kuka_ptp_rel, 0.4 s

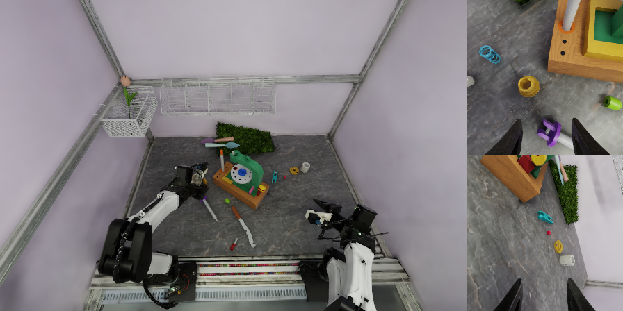R joints -31 33 17 -28 -54 -99, 221 -284 129, 78 45 -43, 57 -25 78, 42. L joints -16 79 44 -16 10 12, 341 203 95, 55 -29 -78, -46 -89 1, 48. Camera -113 59 888, 63 -1 -78, -2 -100 0

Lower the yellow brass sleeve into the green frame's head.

R: GRIP(42.6)
L: PTP_REL {A1 1.48, A2 3.60, A3 2.50, A4 0.42, A5 0.08, A6 0.57}
L: GRIP(48.8)
